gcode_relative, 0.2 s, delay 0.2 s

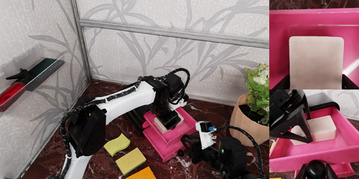R 323 -64 149, 63 71 -31, 69 -70 -20, 30. L 389 25 159, 26 -23 -94, -69 -72 -1, 76. Camera -110 29 760, 72 20 -66, 27 -96 0

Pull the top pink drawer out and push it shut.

T1 G91 G1 X0.0 Y0.0 Z0.0 A0.0 B0.0 C0.0 S0.0
T2 G91 G1 X4.2 Y-1.4 Z0.8 A4.5 B-5.8 C-0.5 S76.4
